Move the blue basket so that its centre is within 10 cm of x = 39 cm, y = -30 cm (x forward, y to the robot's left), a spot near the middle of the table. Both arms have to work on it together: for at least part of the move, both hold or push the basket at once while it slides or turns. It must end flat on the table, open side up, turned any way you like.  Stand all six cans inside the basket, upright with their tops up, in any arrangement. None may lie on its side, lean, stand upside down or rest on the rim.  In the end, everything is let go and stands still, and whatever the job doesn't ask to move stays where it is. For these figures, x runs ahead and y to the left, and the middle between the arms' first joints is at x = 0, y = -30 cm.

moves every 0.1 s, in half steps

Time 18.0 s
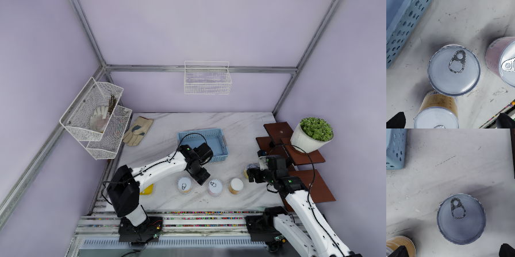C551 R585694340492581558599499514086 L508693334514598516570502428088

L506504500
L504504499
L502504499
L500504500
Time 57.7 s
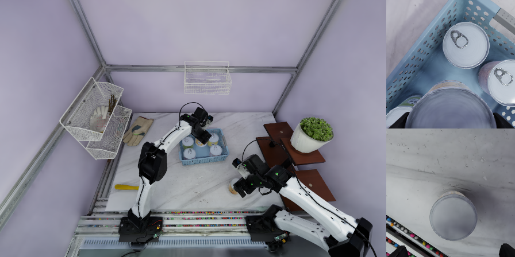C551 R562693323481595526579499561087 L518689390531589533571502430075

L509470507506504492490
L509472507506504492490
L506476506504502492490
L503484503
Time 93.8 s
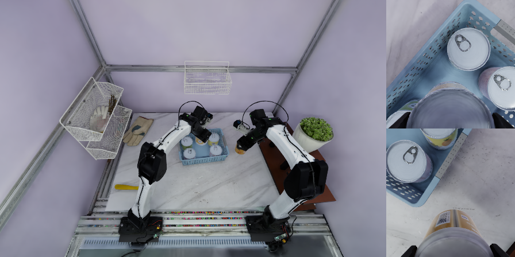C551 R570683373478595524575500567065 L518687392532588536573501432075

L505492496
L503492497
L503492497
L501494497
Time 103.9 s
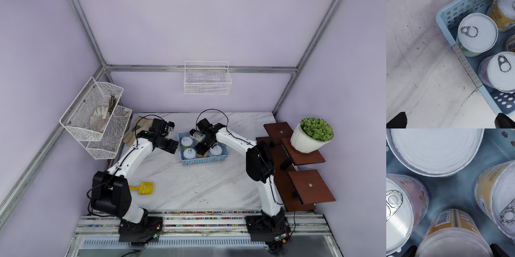C551 R516708380477596519562500578066 L470684373520587545591501458085

R498498501505496507490
R501500497
R502500495
R504500494501498502514
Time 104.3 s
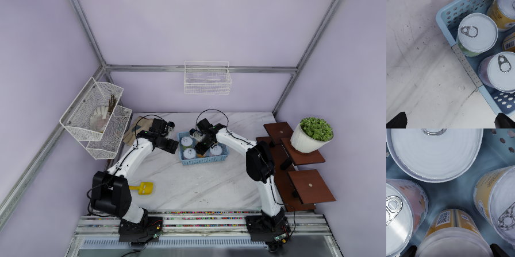C551 R515708381476595520562499578066 L470684373520587545591501458085

R504500492501498502511
R506500492499498503508
R506500492
R506496492
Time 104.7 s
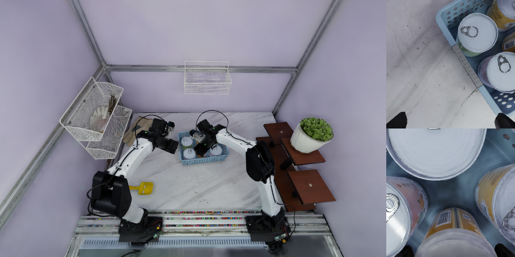C551 R515709381476595519562500578076 L470684373520587545591501458085

R502490495
R501488497
R499492498
R499486498
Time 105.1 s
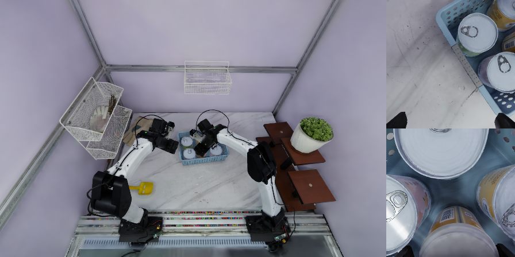C551 R515707380474595520561500579076 L470684373520587545591501458085

R501480497
R502448499
R502414499
R509380495
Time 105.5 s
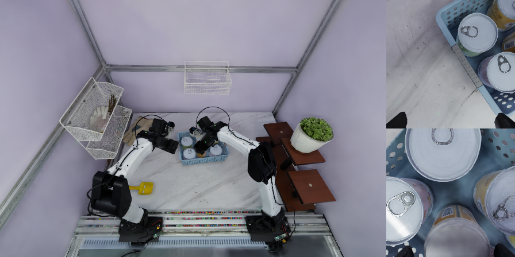C551 R514700381473594521561500579076 L470684373520587545591501458085

R521370482
R546408461496500495511
R557452451493500492511
R563490449490500491507
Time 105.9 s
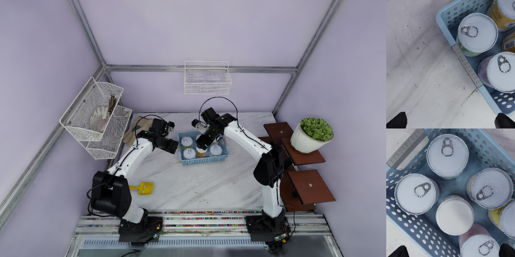C551 R518683377472593523561499580086 L470684373520587545591501458085

R555508462491500493500
R540514476492500494500
R530512481494500496500
R523506486
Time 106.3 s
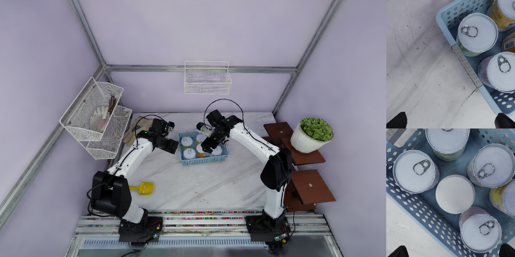C551 R524684372474594520560500580086 L470684373520587545591501458085

R521506486
R518502492
R517502494
R517504494
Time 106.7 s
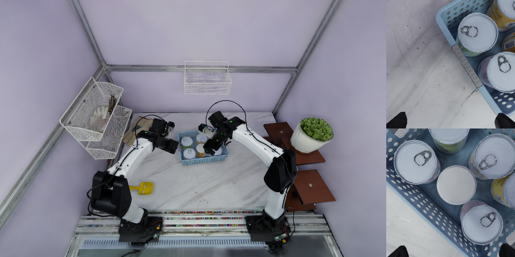C551 R527684370474595519560500580086 L470684373520587545591501458085

R515504495
R510504499
R506504504
R504506505
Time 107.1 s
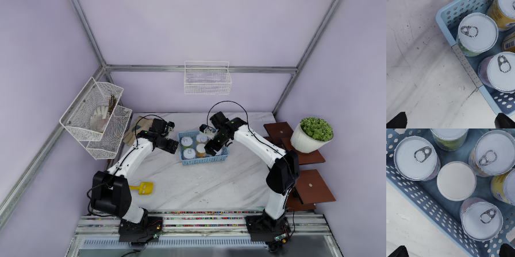C551 R528684369474595520560500580086 L470684373520587545591501458085

R504506505
R503506503
R503506501
R500506500
R500506500
R500506500
R500506500
R500506500
R500506500
R500506500
R500506500
R500504500
R500504500
R500506500
R500504500
R500504500
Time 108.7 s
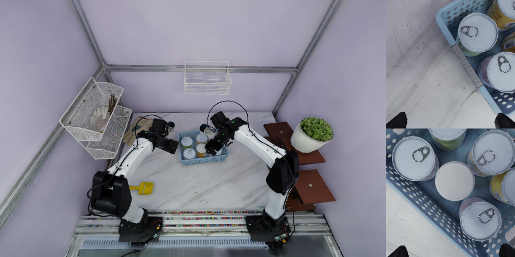C551 R528684369474595520560500580086 L470684373520587545591501458085

R500504500
hold
hold
hold
